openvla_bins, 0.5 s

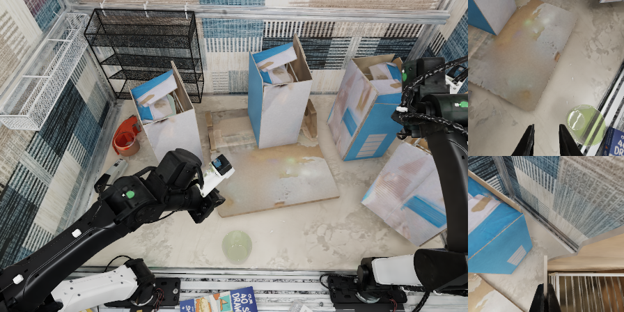R 446 -86 669, 60 -6 80, 66 59 -45, 2. L -41 100 701, 57 12 81, 57 65 -49, 25. Camera 861, -2 -56 -83

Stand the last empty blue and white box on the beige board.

88 138 121 126 94 77 0 148 168 131 121 125 129 72
